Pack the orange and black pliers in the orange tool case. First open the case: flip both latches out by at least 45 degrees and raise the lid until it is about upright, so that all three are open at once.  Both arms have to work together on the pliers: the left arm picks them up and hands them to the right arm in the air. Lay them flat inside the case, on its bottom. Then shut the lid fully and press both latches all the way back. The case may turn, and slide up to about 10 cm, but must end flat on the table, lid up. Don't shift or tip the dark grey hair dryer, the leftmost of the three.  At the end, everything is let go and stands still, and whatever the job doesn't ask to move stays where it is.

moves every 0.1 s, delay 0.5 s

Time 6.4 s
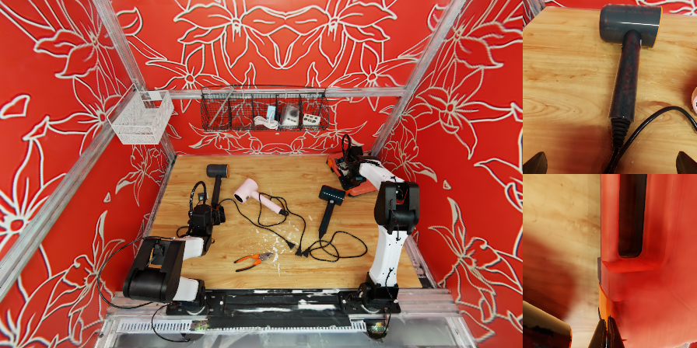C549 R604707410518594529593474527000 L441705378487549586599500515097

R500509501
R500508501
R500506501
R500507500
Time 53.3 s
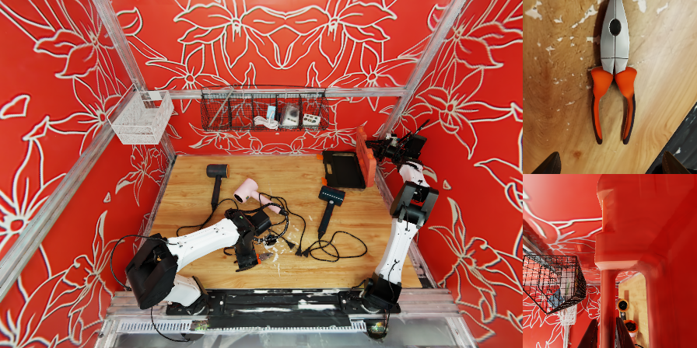C549 R622669446426510567512599498011 L484705324500600500531500405076

R512500505499508498500
R503502506498505499500
R500502505498503500500
R499502505498503500500
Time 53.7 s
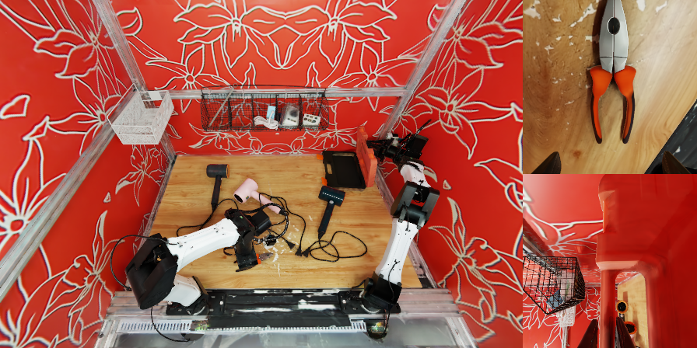C549 R624668446428511569514599499011 L484705324499600499531499405076

R499502504
R498502504
R498502503
R497502502
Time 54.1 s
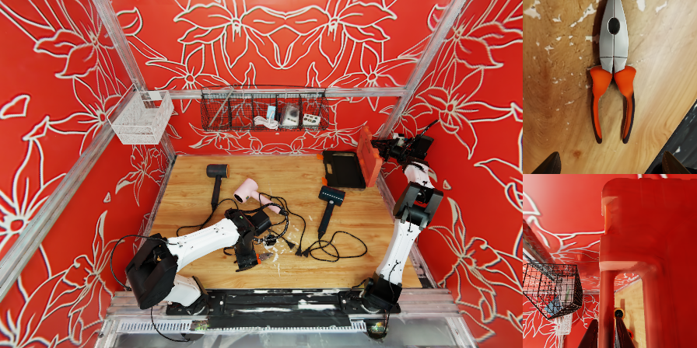C549 R629668446432512572516599499011 L484705324499600499531499405076

R497502501
R497502501
R497502500
R497502500
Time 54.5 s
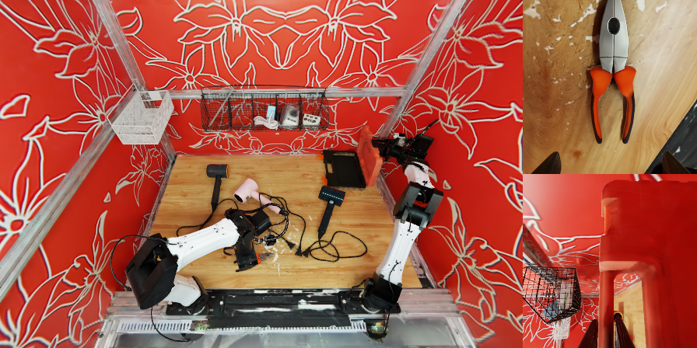C549 R629668446434513574517599498011 L484705324499600499531499405076

R498502500
R499502499
R499502499
R499502499
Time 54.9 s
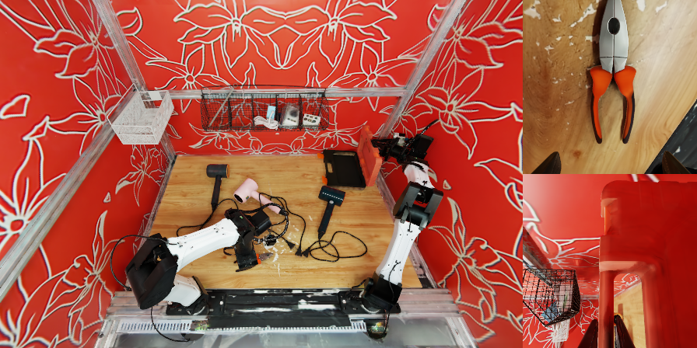C549 R630668447435513575517598498011 L484705324499600499531499405076

R498502499
R498502499
R499502499
R499502499
R499502499
R498501499499499501514 L500507499500500500489
R499500499500499501512 L499513498500500500489
R502498495501500498508 L497519497500500500494
R505494490505499494500 L494524495
R506490486505500490500 L495523496
R508487483505500487500 L497521497
R508479481505500482500 L498518498
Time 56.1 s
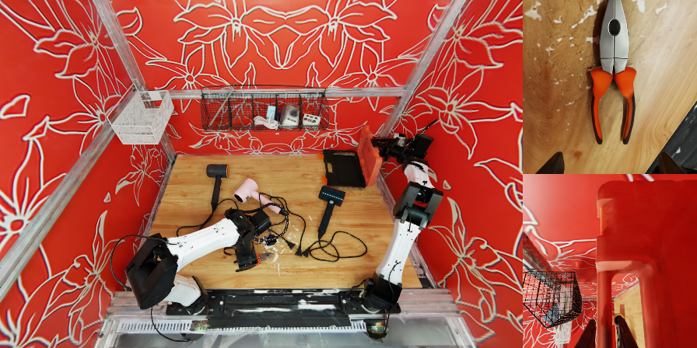C549 R630668447436514575515599494019 L484705324500600500531500405068

R507471480506499478500 L498516498
R505471482506498481500 L497512498
R504466483508498479500 L497512497
R502461483509498479500 L496511496
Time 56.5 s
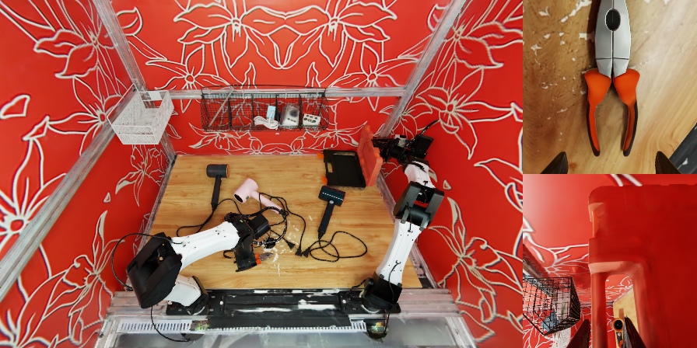C549 R631669447439517578517598491023 L483711323500600499531500405065

R501458484510497478500 L495512495
R498458487511496482500 L495510496
R496454489513495483500 L495509496
R494449490515494483500 L495509496
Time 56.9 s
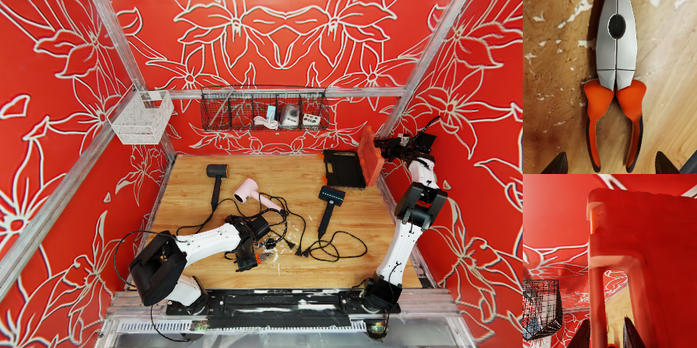C549 R633668444446528579530595486023 L484714324501600501531500405065

R492443491517493482500 L495509495
R491440492518493482500 L494510495
R490440493518493482500 L494510495
R490442493518493483500 L494509495
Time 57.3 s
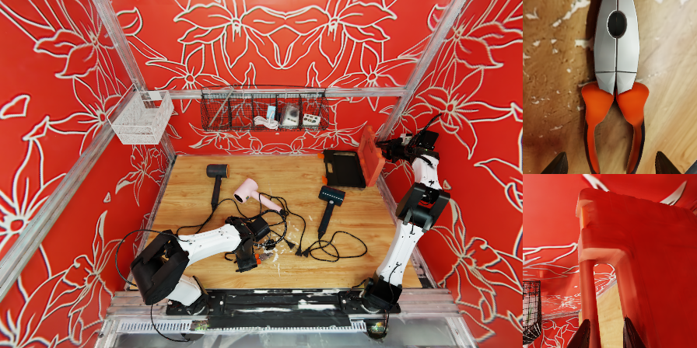C549 R635670442453539579541589480023 L484716324501600501531500405065

R489448495517492487500 L494508495
R488453496516491490500 L495507495
R487457498515491492500 L494506495
R487457498515491492500 L494506494498500503500
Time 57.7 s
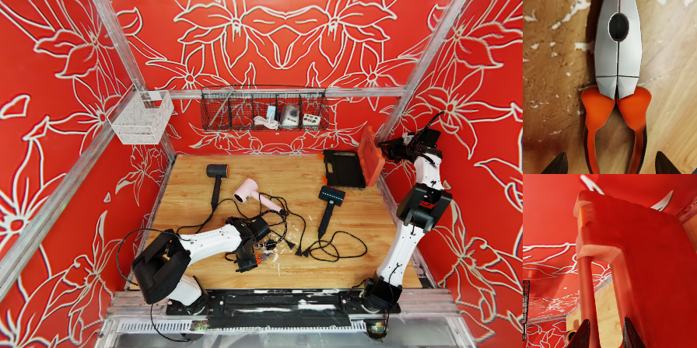C549 R636668439458544579549585478023 L484717324501600501531500405065

R487456499516491493500 L494506494498500503500
R486456499516490493500 L495505495
R487458499515491494500 L496503497
R488465500513492495500 L498501499
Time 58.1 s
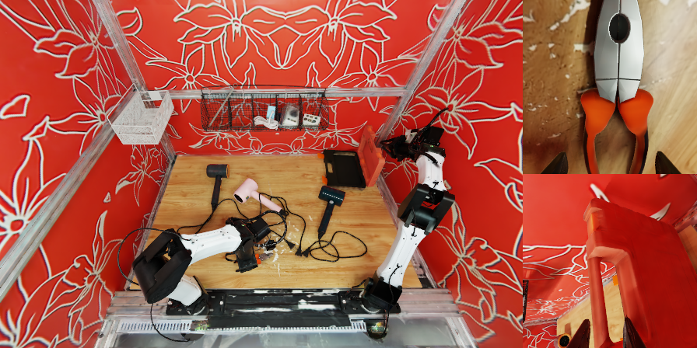C549 R637665438462546581554582479023 L484717324501600501531500405065

R491478501509494497500
R495492502504496499500
R498502502
R501505502
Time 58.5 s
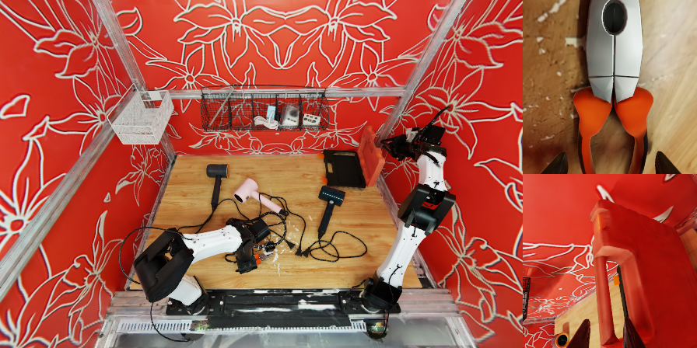C549 R636661438462544581557581483023 L483719323500600500531500405065

R502506502
R502508502
R502510502497501502500
R502511501497501502500
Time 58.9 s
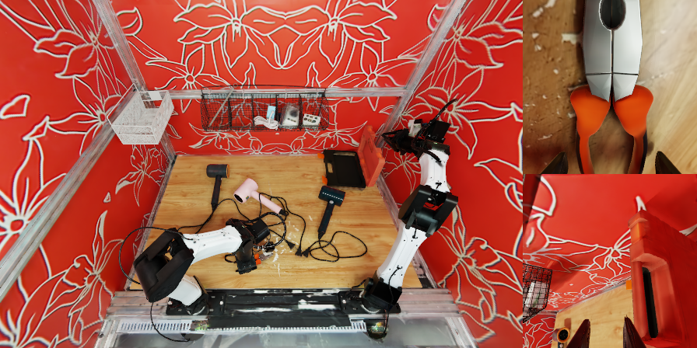C549 R633652438459537583561579496023 L483719323500600499531500405065

R502511501497501502500
R502510501497501502500
R502509501498501502500
R501506501
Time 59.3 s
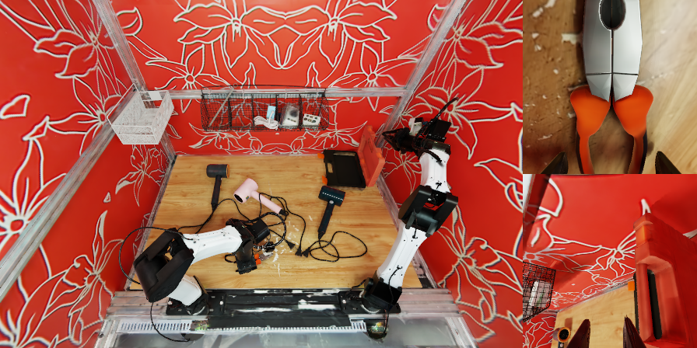C549 R633651438458536584561579497023 L483719323500600499531500405065

R501502500
hold
hold
hold
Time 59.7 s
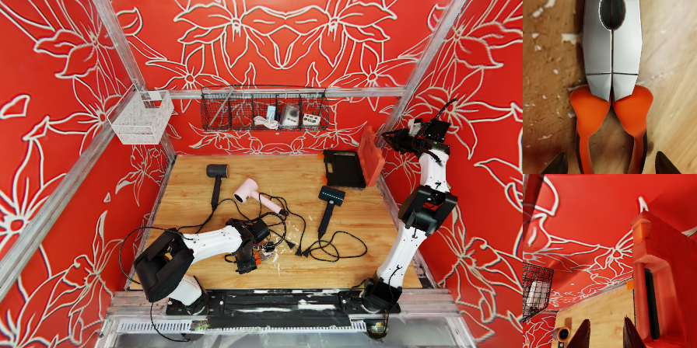C549 R633652438458536583561579496023 L483719323500600499531500405065

hold
R501497500
R501497500
R501497500
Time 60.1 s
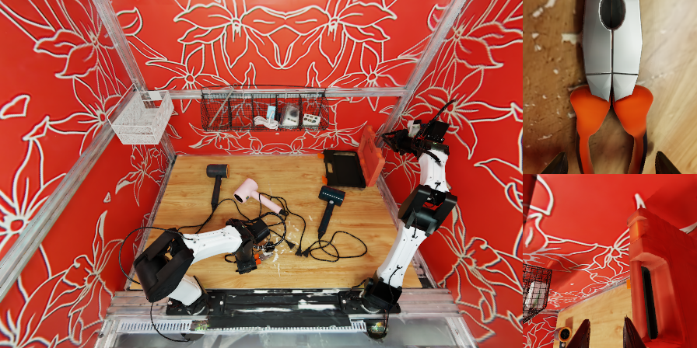C549 R633654438458537583560580495023 L483719323500600499531500405065

R501496499
R500496499
R496490490502503492500 L500500500500500500460
R491485481504505484500 L500500500500500499460
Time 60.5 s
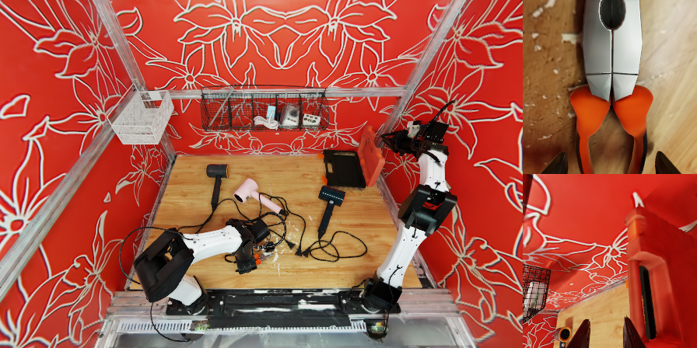C549 R633654438458537583559580494023 L483719323500600499531500405065

R484478469507507480500 L500500500500500499460
R479462465513507476500 L500500501501500499460
R482457471516506477500 L500500501501500500460
R484462474516506478500
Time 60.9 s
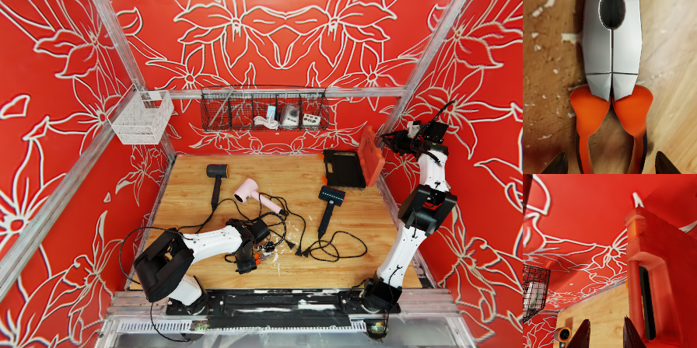C549 R634655438458537583560580494023 L483719323500600499531499405057

R484472474514506481500
R484483476510505484500
R477487479507501492500
R472488482505497499500
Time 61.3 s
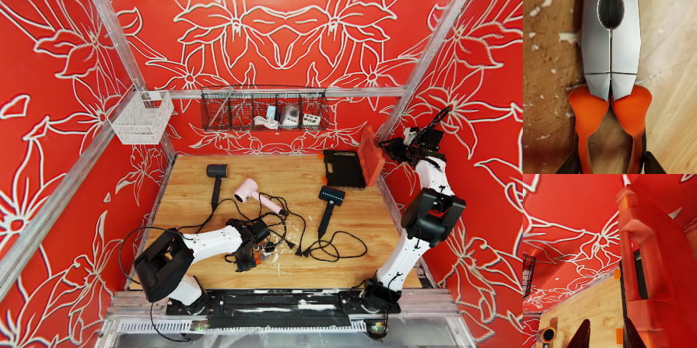C549 R628656427468543585569572489023 L483719323500600499531499405049

R467494481503494504500
R472496485501494505500
R473495486501494506500
R475493488501494506500
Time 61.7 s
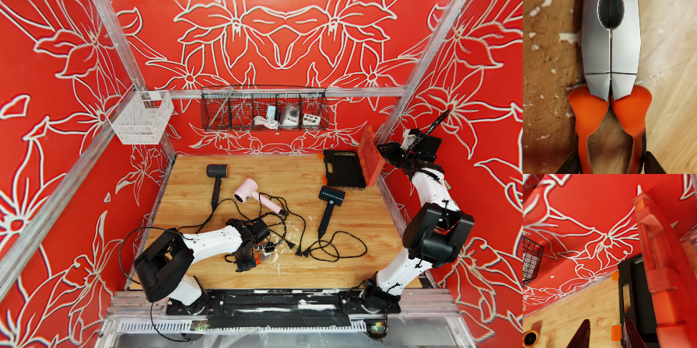C549 R621651418478539590578562492023 L483719323500600499531499405049

R475494487501494507500
R476493489501494506500
R479492490502495505500
R482492491502495504500
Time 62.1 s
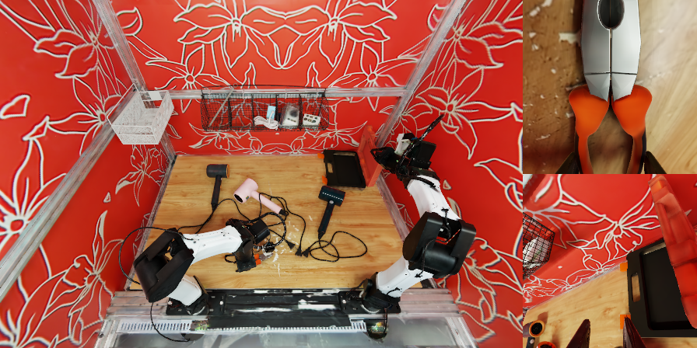C549 R614652413474538589577564495023 L483719323500600499531499405049

R484492492502496503500
R486492493502496503500
R486492493502496503500
R486492492502496503500
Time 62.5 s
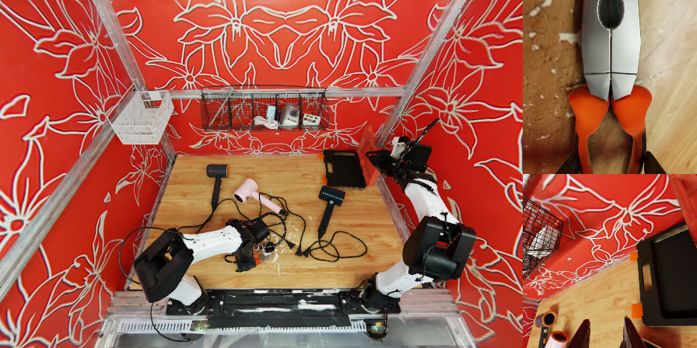C549 R608654410468538587573568497023 L483719323500600499531499405049

R488491493502497502500
R490491495502497502500
R492490497503498501500
R493491497502498501500
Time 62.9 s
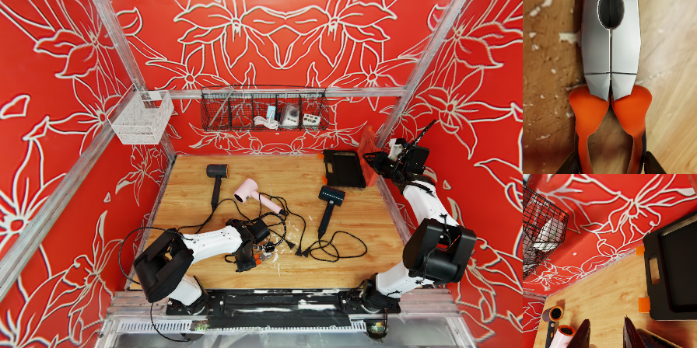C549 R605654408465537586571571498023 L483719323500600499531499405049

R494491497502498500500
R494491497502498500500
R495492497
R496494498
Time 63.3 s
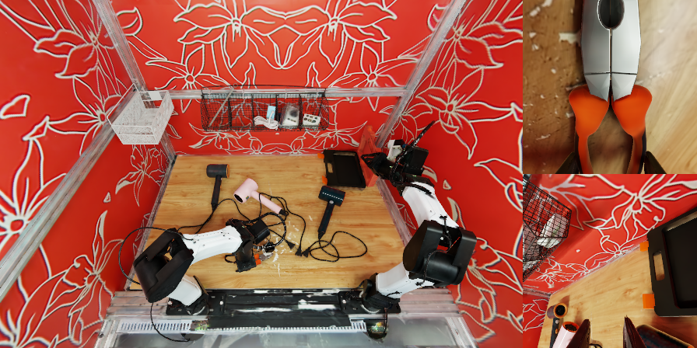C549 R603654407463537585569572499023 L483719323500600499531499405049

R498497499
hold
hold
hold
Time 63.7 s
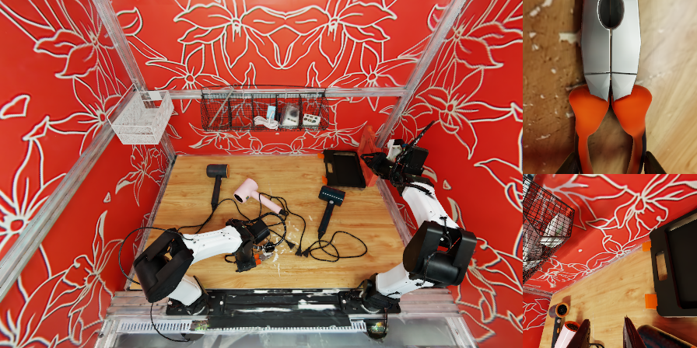C549 R602653407462536585569572500023 L483719323500600499531499405049

R487504493499497504540 L500491500
R474508486497494508540 L500481500
R463511480496492511528 L501473500
R471507484497493509507 L505473500
R472506485498493510500 L508473502500501496490
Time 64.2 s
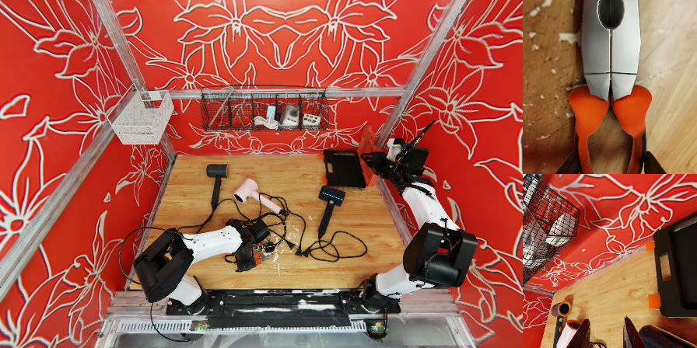C549 R601652406461535585569572502023 L483719323500600499531499405049

R471507484498493510500 L507475502500502495490
R463510480497492512500 L507473503501503495490
R471506485498494510500 L508476503501504495490
R472504486499494510500 L509477506503506494490
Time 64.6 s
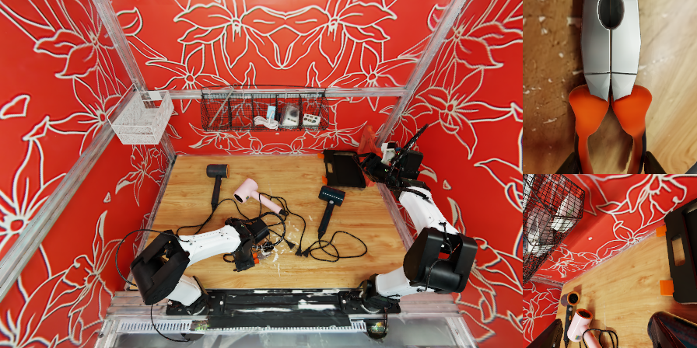C549 R593655402454535581564577503068 L481716323497600501531502405049

R471505486499494511500 L509479508504508493490
R464508482497492512500 L509478511506509492490
R472505486498493510500 L510480511505508492490
R473503487499494510500 L511480514506509491490
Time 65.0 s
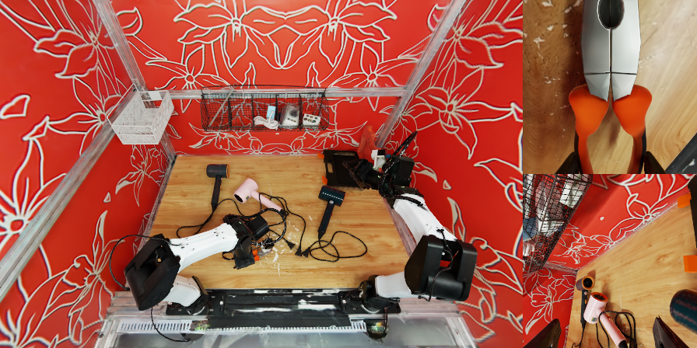C549 R583658396444533576555583504069 L482710324498600503531503405049

R471504485499494511500 L513481516508510490490
R464507481498492512500 L514480519510511489490
R473504486499494510500 L515482517509510489490
R474502488499494510500 L515483518509511489490
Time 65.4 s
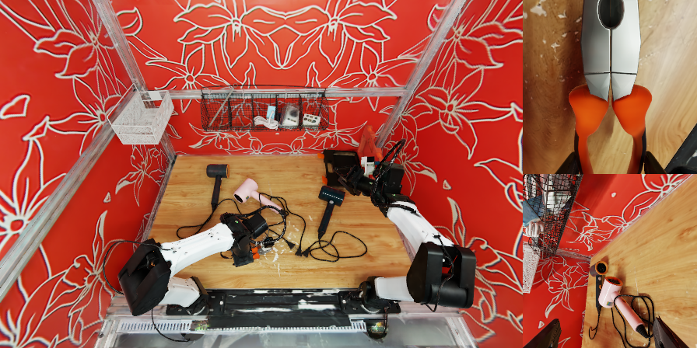C549 R573661390435530570545589505069 L482706325501600507525507404049

R472502487499494511500 L515484519509512489490
R464505482498493513500 L515482521511513488490
R473503486499495510500 L515485517509511489490
R474501487500495511500 L515485517510512489490
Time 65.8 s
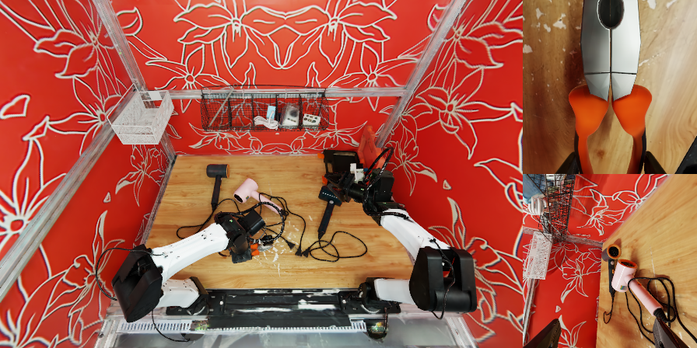C549 R562664384426525563536593504069 L482703328506599513519512403049

R473500488500495511500 L516484518510512488490
R466505484498494513500 L516482520511513487490
R475507490498496510500 L518483516509512487490
R476507492498497510500 L520482516510513486490
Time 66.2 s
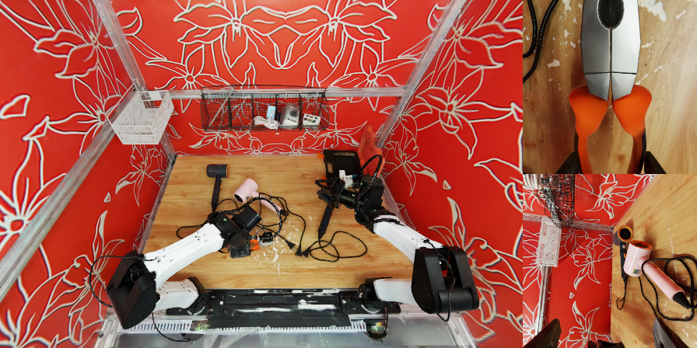C549 R552667378419520555525597502069 L482700333512597521512520403049

R474506492498497511500 L521482517511514486490
R466508487498495513500 L520479520512515485490
R475507491498497510500 L521479517511513486490
R490500499500501507500 L523476521513516484490
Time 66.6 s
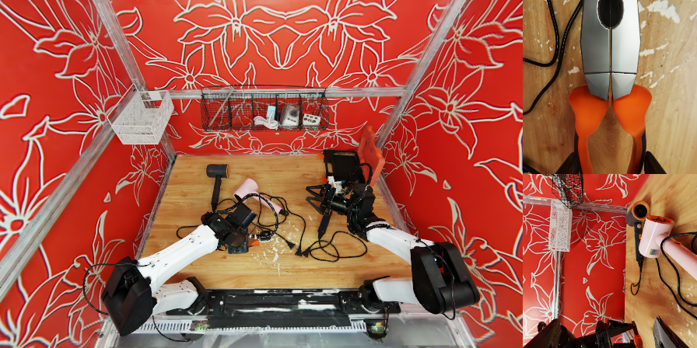C549 R541668371412512547515599502069 L482698337517594528505527404049

R501493505502504505500 L524473524516519482490
R503496506502505503500 L524470529519521480490
R503501506501504501500 L527466531521523479490
R503503505500503500500 L531464531523525479490
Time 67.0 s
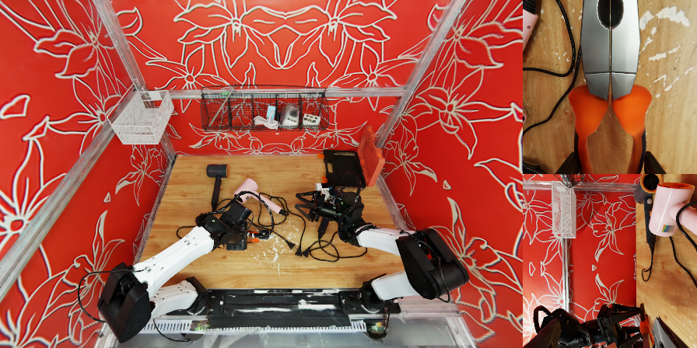C549 R531672365408506538505600497069 L483696341525591533499534406049

R503505504 L533462532524526479490
R502505504 L534462531524527479490
R502505503 L534463531525527479490
R502504503 L534464530525527479490
